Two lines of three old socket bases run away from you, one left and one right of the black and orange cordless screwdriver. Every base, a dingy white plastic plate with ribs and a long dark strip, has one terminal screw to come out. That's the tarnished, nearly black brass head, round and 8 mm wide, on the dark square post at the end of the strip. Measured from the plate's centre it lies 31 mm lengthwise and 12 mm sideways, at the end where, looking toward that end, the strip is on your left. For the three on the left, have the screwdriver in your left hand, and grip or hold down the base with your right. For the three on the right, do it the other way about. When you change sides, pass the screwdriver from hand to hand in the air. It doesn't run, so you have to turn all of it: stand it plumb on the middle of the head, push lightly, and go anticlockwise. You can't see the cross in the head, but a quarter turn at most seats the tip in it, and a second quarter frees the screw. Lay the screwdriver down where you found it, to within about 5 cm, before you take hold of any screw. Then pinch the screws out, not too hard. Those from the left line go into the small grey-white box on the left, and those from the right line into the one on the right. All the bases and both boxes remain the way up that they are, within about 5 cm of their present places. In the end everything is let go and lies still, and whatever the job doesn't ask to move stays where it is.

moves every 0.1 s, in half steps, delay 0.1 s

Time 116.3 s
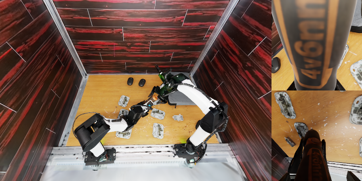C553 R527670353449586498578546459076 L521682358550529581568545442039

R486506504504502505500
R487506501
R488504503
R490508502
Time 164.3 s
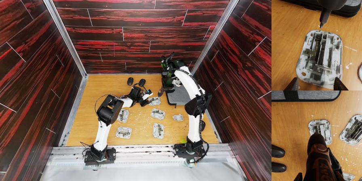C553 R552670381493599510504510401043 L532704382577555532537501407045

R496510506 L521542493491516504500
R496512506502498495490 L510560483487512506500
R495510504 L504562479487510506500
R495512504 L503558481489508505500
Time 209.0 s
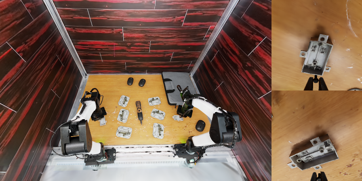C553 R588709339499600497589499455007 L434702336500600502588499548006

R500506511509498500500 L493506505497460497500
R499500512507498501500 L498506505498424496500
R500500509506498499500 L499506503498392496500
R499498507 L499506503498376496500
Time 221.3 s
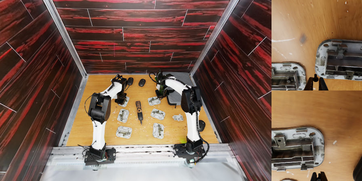C553 R558708378501600496598500517007 L467705368496600497525503597006

R544462450511500504500 L455464452509476496500
R547476449508500503500 L454478450507474497500
R547482444508498503500 L451484449507474495500
R550482445508498503500 L449484455509474496500
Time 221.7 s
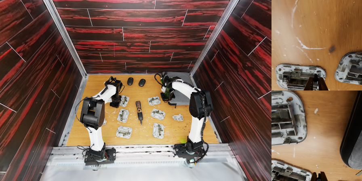C553 R566706368501600495599500515007 L459703358496600495514505599006

R548482446511498504500 L448486455513474494500
R548486446511498504500 L451490454511474495500
R549488443510500502500 L450492452511474495500
R551490442510498502500 L451492454511472495500
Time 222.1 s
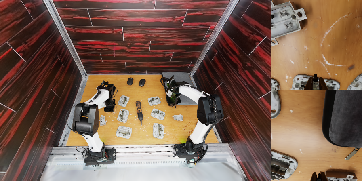C553 R575706358501600496599500513007 L449703349497600495501505600006

R549492443510498502500 L451494454511474495500
R546492447510498502500 L455494457511476495500
R541492454508496503500 L462494464512480497500
R533494461507496501500 L472496471511482495500
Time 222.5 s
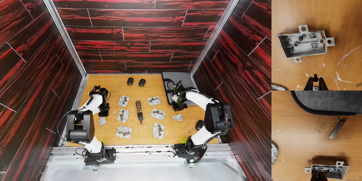C553 R584706349500600497599500510007 L440703340497600496488504599006

R518492477507494501500 L485494485511488495500
R514494478507494501500 L488494488509490496500
R513494481507496501500 L491494489509492496500
R516494476505496502500 L489496485509492496500
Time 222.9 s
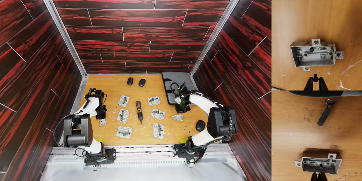C553 R587707345500600498599500511007 L437704337497600496483503598006

R511492484505496502500 L494494492509494496500
R504498489505496502500 L499498498509496496500
R499504494505496502500 L503502503509500496500
R497510493 L505508502509500496500
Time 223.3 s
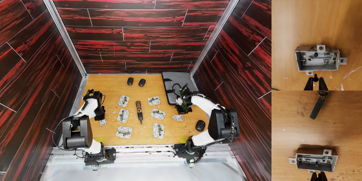C553 R589707344500600498599500511007 L435704336498600497480503598006

R498510495 L505510502509500496500
R497512497505496502500 L503512503509498496500
R497506497 L504506505507498497500
R497502497 L504502505507498497500
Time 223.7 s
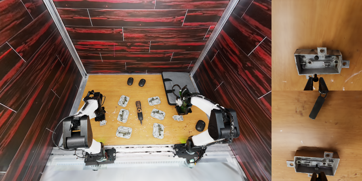C553 R589709344500600499599500511007 L435706335498600497480502598006

R497500497 L504500505507498497500
R498500495 L503500503507498497500
R497500493 L504500500505500496500
R498498495 L504500500505500496500
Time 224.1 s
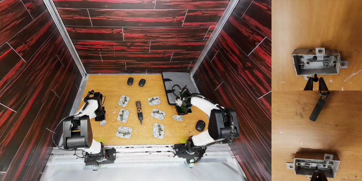C553 R589710344500600499599500511007 L435707336497600498480501598006

R497494499 L504498500505498496500
R498494501 L503496503505498498500
R498496501 L503494503
L503494503
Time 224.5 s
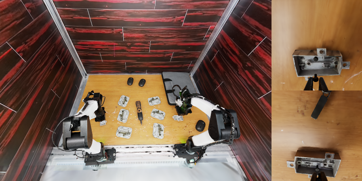C553 R589709344499600500599501512007 L436707336498600500480500598006

hold
hold
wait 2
R502512499 L501512497499496498500
R502522499 L503524497499492498500
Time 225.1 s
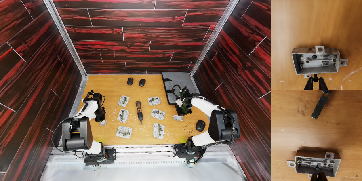C553 R589710344499600500599501512007 L436706336499600500480499598006

R502528499 L503528497500492500500
R500528504 L501528502
R501520506 L501518506
R500514504 L499512507
